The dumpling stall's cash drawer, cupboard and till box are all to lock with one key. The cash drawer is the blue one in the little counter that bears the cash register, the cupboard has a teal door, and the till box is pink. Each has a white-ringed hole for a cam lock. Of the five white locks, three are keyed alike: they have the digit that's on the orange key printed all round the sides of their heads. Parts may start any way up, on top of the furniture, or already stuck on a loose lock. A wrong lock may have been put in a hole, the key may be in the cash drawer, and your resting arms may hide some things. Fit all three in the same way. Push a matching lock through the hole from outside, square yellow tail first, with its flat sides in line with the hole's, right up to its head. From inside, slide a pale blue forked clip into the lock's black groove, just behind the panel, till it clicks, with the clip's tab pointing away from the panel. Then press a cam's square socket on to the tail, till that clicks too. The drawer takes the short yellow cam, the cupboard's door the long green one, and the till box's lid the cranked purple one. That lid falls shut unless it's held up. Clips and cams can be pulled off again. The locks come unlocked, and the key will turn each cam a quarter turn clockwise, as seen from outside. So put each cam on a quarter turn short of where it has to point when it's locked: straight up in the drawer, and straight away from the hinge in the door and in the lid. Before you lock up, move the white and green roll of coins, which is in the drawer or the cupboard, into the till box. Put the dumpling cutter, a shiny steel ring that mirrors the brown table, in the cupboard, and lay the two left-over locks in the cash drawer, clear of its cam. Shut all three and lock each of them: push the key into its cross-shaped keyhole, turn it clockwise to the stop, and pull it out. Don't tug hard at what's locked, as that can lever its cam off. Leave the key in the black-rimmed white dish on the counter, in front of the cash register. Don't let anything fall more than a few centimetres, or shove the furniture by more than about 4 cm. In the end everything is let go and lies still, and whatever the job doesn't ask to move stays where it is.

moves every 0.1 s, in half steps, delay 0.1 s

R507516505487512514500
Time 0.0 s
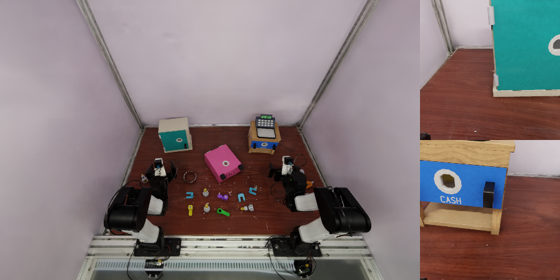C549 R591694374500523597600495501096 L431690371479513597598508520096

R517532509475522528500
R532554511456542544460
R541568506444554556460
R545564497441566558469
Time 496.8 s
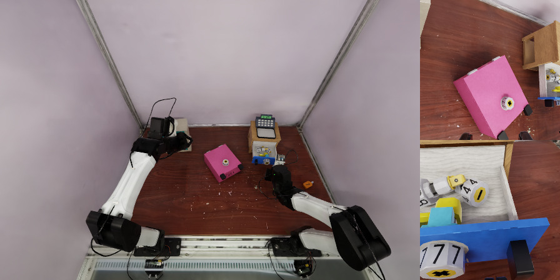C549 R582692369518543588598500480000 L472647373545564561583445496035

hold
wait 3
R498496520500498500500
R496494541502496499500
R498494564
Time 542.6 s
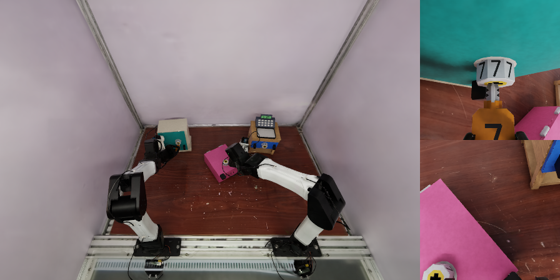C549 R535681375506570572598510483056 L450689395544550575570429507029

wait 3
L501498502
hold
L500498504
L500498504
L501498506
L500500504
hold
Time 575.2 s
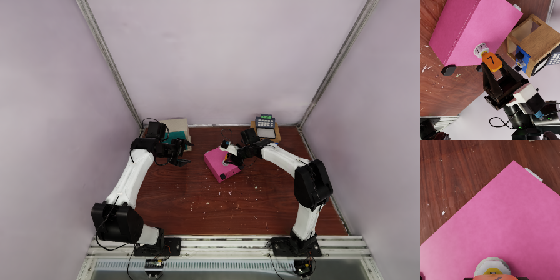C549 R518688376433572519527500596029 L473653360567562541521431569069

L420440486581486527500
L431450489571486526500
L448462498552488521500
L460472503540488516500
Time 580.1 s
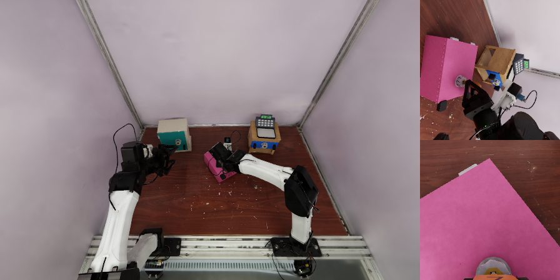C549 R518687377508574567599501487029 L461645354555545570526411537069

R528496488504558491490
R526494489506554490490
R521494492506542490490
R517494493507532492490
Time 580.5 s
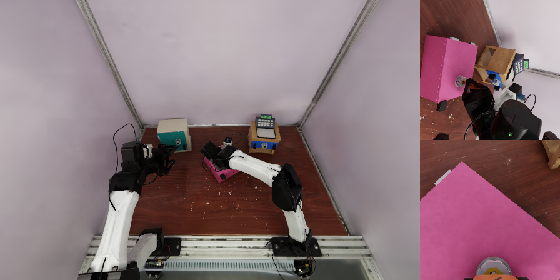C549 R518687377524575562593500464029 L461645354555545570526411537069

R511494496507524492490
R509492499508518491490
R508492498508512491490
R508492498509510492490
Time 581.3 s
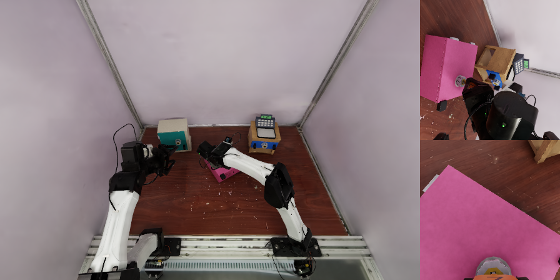C549 R518687377529575559590499456029 L461645354555545570526411537069

R509494499509508495490
R507492500509506495490
R508492502505504497490
R506494503
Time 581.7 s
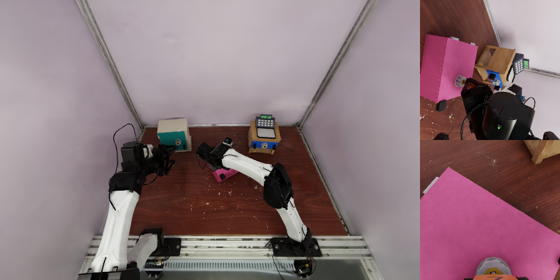C549 R518687377531573561589500454029 L461645354555545570526411537069

R506494503
R506494503
R506496503
R506496503
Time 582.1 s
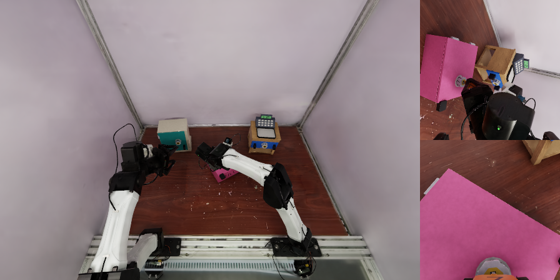C549 R518686377532573561589500454029 L461645354555545570526411537069

R506496503
R506496503
R506496503
R505496501
R504496502
R503496501
R503496501
R503496501
R503498501
hold
R492494502501486502490
R481490504501474506490
R480490502500474507490
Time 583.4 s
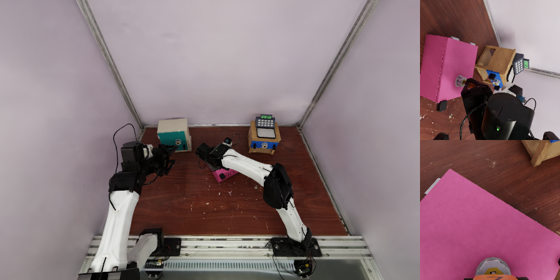C549 R518687377531572562589499455029 L461645354555545570526411537069

R487490501498478508490
R492496498495482507490
R496506493493484508490
R497514495494490506490
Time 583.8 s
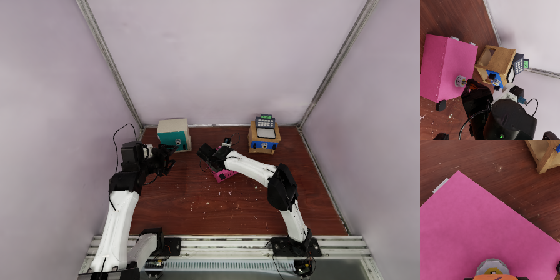C549 R518685377528570566592499462029 L461645354555545570526411537069

R496518498493494504490
R498522501494496501490
R500522500494496501490
R500522500494496501490
R500522500494496501490
R500522500494496501490
R500522500494496501490
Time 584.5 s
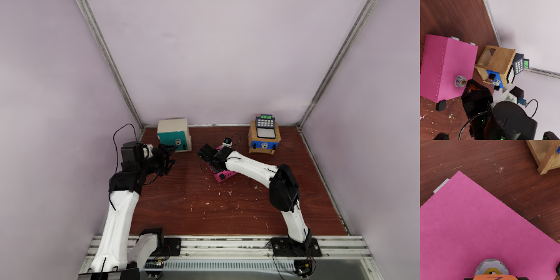C549 R518685377527570566593500462029 L461645354555545570526411537069

R500520500494496501490
R500520500494496501490
R500520500494496501490
R495518496494496501490
R492518493496496500490
R491520492
R488522491
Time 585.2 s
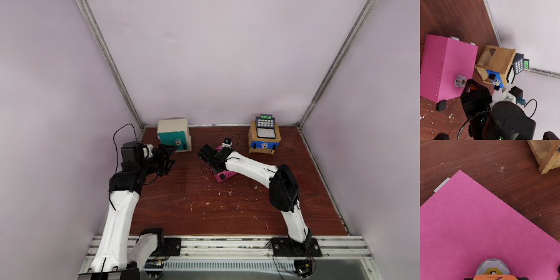C549 R518686377527570566593500462029 L461645354555545570526411537069

R488524491
R489526493
R493526495
R494528494
R495526496496498500490
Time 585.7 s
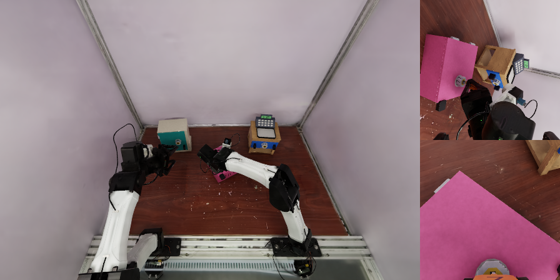C549 R518686377528569567593499462029 L461645354555545570526411537069

R496524498494498501490
R497522499493500504490
R500520500493500504490
R500520500493500504490
R500520500493500504490
R500520500493500504490
R499520498493500504490
R499520498492500502490
R500520500492500502490
R497520499492498502490
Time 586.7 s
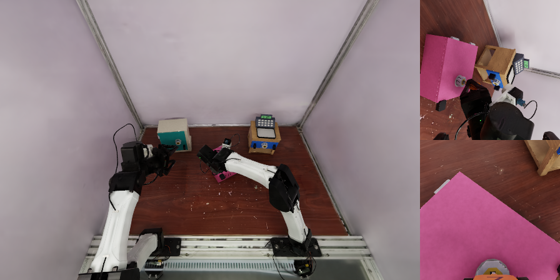C549 R518686377528568567593500462030 L461645354555545570526411537069

R497518499493498504490
R497518499494498501490
R499518498494498501490
R499514498
R499510498
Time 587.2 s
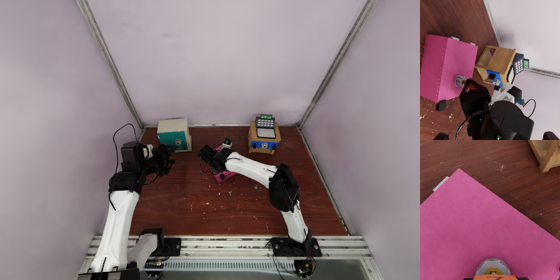C549 R518687377527570566593501462030 L461645354555545570526411537069

R499506498
hold
hold
hold
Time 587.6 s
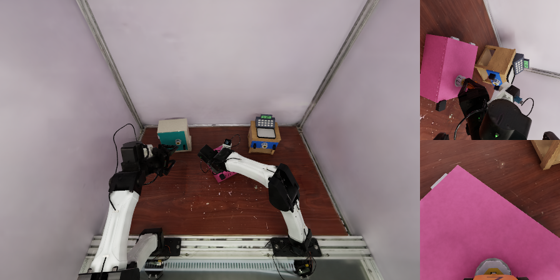C549 R518688377527571565593500462030 L461645354555545570526411537069

hold
R501506497499504498490
R503512498498506497490
R505516497498510497490
R507520496498512497490
R507520496498510497490
R507520496498512497490
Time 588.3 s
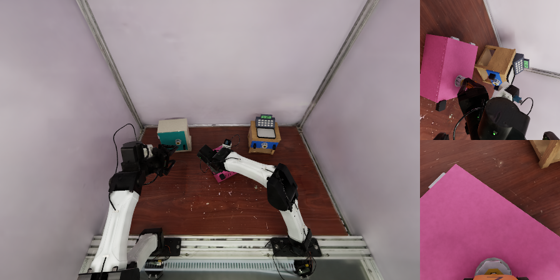C549 R518688377528571565592500460030 L461645354555545570526411537069

R507520496497516495490
R503518498498516497490
R501518502498516497490
R503520501499512498490
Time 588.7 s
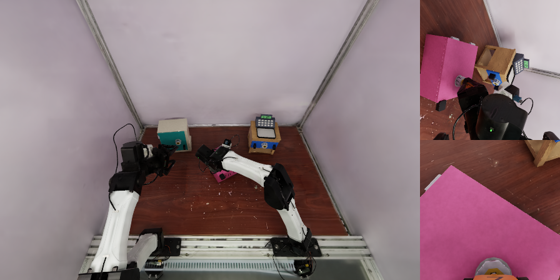C549 R518688377532571563590499456030 L461645354555545570526411537069

R503520501499510498490
R500500500500500500490
R500500500
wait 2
R493514500497488502490
R484522500494478506490
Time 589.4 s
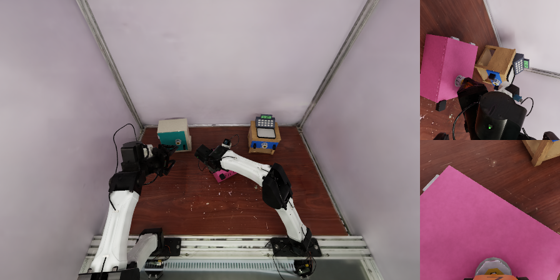C549 R518688377533571563590498456029 L461645354555545570526411537069

R482524501494478506490
R487522498492482507490
R496522493490486506490
R496522493489490509490
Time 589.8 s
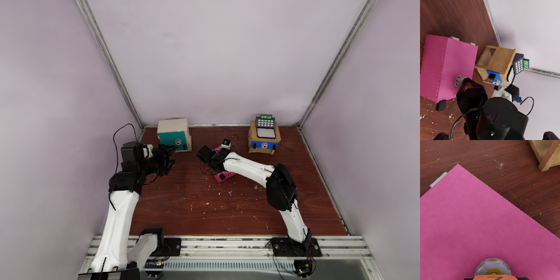C549 R518688377528570566593497463029 L461645354555545570526411537069

R498510497492496507490
R500498500496502505490
R502500499496502505490
R502500499496502505490
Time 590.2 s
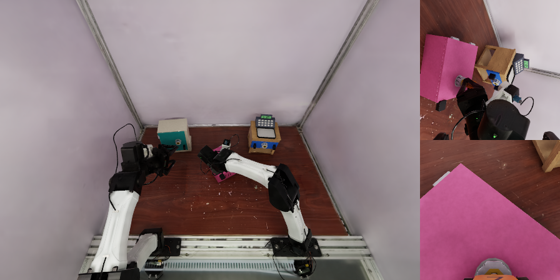C549 R518688377526570566594498465030 L461645354555545570526411537069

R500500500496502505490
R500500500496502505490
R500500500496502505540
R500498500496502505540
R499498498498500504533
R489494493
R483490491501498506500
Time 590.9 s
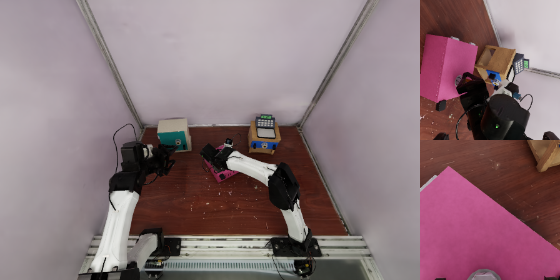C549 R521690378528572564593497462069 L461645354555545570526411537069

R483488491
R487488494
R492490498
R497492499
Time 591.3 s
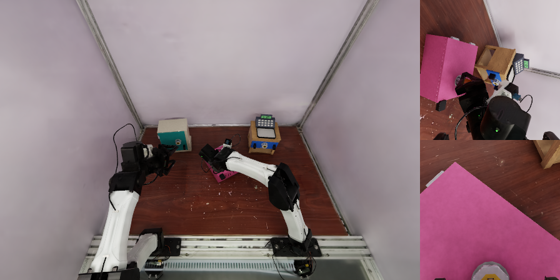C549 R519689377526572564593499463069 L461645354555545570526411537069

R501492502
R500494500
R496488486497496499500
R494482469492494498500
R490476462484484496500
R487468461481478495500
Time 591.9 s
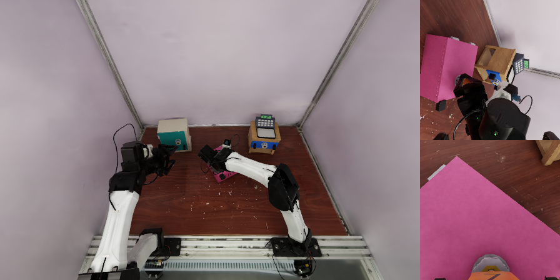C549 R517689374525574562594497466069 L461645354555545570526411537069

R492468463471460494500
R495468464463444492500
R501464467458428492500
R504464472456418491500
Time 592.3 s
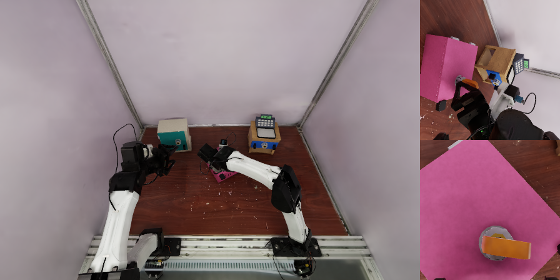C549 R514685369514583554599491488069 L461645354555545570526411537069

R513464483459408496500
R515464489462402499500
R513458495471394505469
R511454496478390510469
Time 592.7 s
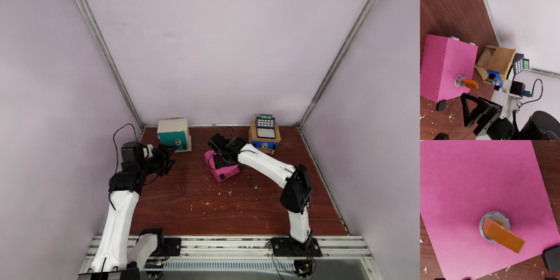C549 R519680368496592539595492529055 L461645354555545570526411537069

R508450498489388518483
R505446497499388522500
R505444497508390525500
R505444497514392529500
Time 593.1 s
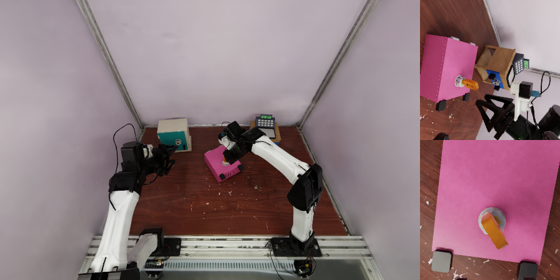C549 R523674370474593526572501569039 L461645354555545570526411537069

R507448496517404529500
R507450496519416528500
R502458496519436524500
R501466497517452520500
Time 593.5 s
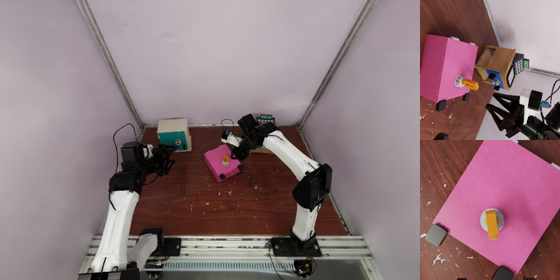C549 R527670372457588518542502591039 L461645354555545570526411537069

R493486504513474514500
R484502509509488508500
R484518509505498501500
R487532505501500497500
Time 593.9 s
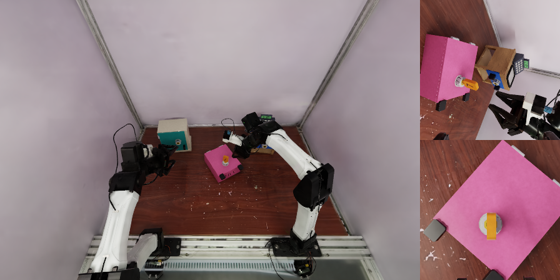C549 R527670374453586518535500594039 L461645354555545570526411537069

R490528503
R490522503
R493520504
R496520505
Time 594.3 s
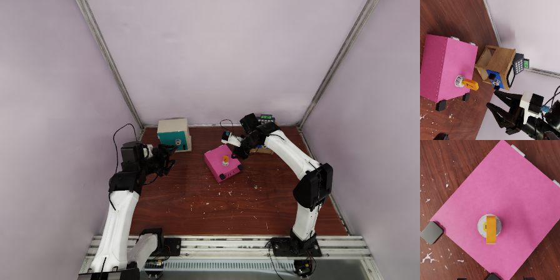C549 R526671373455587519535498594039 L461645354555545570526411537069

R495520503
R495520503
R495518503
R495512503
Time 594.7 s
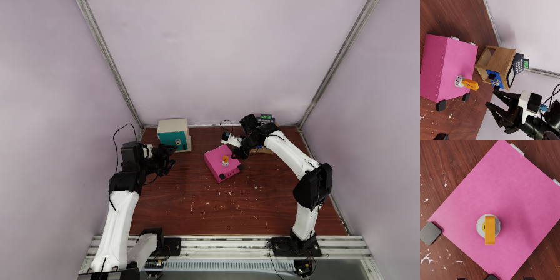C549 R526672374455587519535498594039 L461645354555545570526411537069

R496508500
R497504499
hold
hold
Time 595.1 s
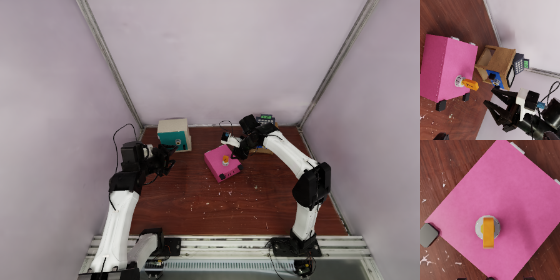C549 R526674374455587518535499594039 L461645354555545570526411537069

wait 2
R488510503
R476522507
R467534510
R465536511
